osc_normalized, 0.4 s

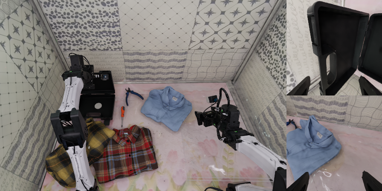R 376 -237 169, 84 22 -49, 26 -97 0, 91. L 585 376 223, 71 -2 -70, -70 0 -71, 83. Camera -112 77 893, 64 0 -77, -1 -100 -1

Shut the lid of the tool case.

[0.000, 0.000, 0.000, 0.000, 0.000, 0.000, -0.96, 0.066, -0.001, -0.010, 0.003, -0.011, 0.006, -0.79]
